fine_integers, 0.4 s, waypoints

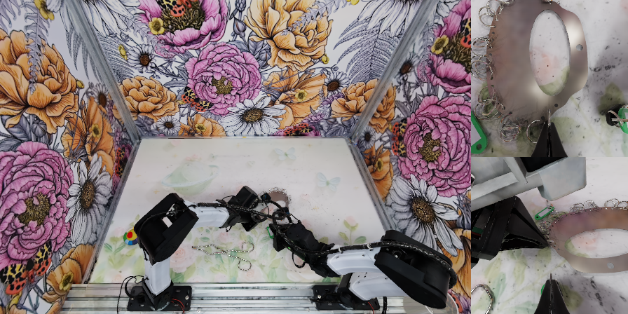R 226 -82 47, 70 50 -51, 49 -86 -17, 1. L 279 -26 20, 30 -51 -81, -86 -50 0, 2. Camera -138 58 886, 65 0 -76, 0 -100 0
22644,-8240,4667,-23799,-5131,-12748,136,27858,-2585,2024,23619,-13587,7730,193

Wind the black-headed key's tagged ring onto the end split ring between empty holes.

22636,-8225,4658,-23797,-5159,-12745,0,27936,-2730,2088,22108,-12779,9703,0
